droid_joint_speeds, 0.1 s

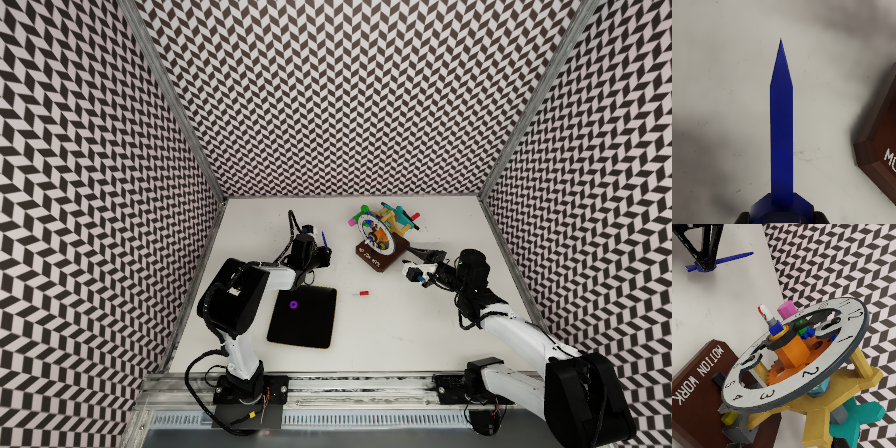R joints 10 64 25 23 -35 -67, 315 -147 187, 68 70 -24, 52 -23 82, 37. L joints -23 104 46 22 7 -30, 418 108 54, 69 -43 -58, -15 -87 48, 27. Camera -120 56 881, 63 1 -78, 0 -100 -2

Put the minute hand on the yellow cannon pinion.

[0.00, 0.00, 0.00, 0.00, 0.00, 0.00, 0.60, -0.22, 0.06, -0.30, 0.95, 0.13, 0.12, 1.00]
